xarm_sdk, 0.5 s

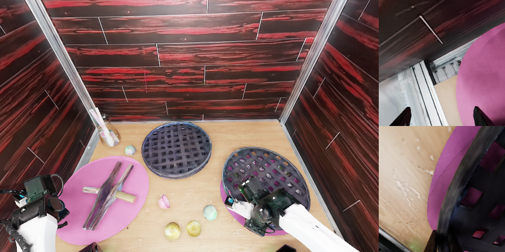R 147 -239 72, 16 -2 -99, 86 -49 15, 14. L 98 481 160, 0 65 -76, 87 -37 -31, 70. Camera -75 -27 796, 70 3 -71, 2 -100 -3
right.set_servo_cartesian([146.5, -238.8, 71.9, 171.4, -3.3, 61.1])
right.set_gripper_position(126)
left.set_servo_cartesian([98.3, 480.9, 160.1, -157.6, -34.6, 53.8])
left.set_gripper_position(629)

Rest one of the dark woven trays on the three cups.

right.set_servo_cartesian([142.7, -249.3, 59.4, 171.4, 0.6, 60.1])
right.set_gripper_position(0)
left.set_servo_cartesian([98.4, 480.8, 160.2, -157.6, -34.6, 53.8])
left.set_gripper_position(633)
